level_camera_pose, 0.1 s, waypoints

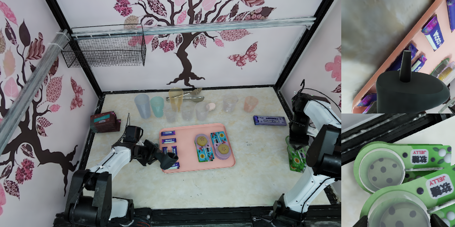R 535 781 411, 26 95 -17, -38 -6 -92, 64. L -104 820 383, 57 78 26, 47 -57 68, 33. Camera 886, -4 79 61, 100 5 0
R634695353526595483462494408064 L474705346557578526547443568033

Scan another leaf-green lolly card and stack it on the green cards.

R638694351532591476454493412054 L474705346556578526548443567000
